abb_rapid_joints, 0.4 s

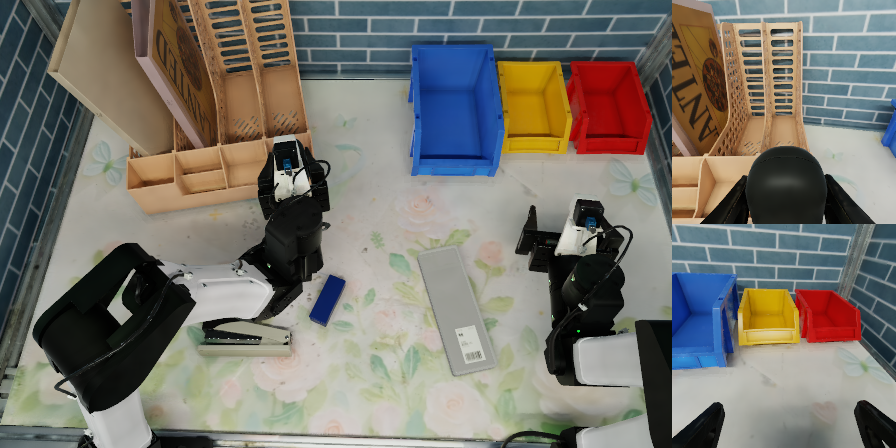R joints 0 91 12 69 9 -3, 365 -329 109, 97 -15 -18, -14 -99 8, 88. L joints -41 110 49 54 -51 -5, 432 101 166, 98 18 -7, 18 -98 0, 49. Camera -26 -11 837, 45 5 -89, 3 -100 -4
T_ROB_R: MoveAbsJ [-0.4,90.8,11.9,68.8,8.9,-2.6], vmax, fine, tool0;
T_ROB_R: g_MoveTo 88.4;
T_ROB_L: MoveAbsJ [-41.1,109.6,49.3,54.0,-51.2,-4.8], vmax, fine, tool0;
T_ROB_L: g_MoveTo 49.3;

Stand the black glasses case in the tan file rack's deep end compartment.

T_ROB_L: MoveAbsJ [-38.1,112.6,52.7,51.1,-46.8,-6.0], vmax, fine, tool0;
T_ROB_L: g_MoveTo 43.2;
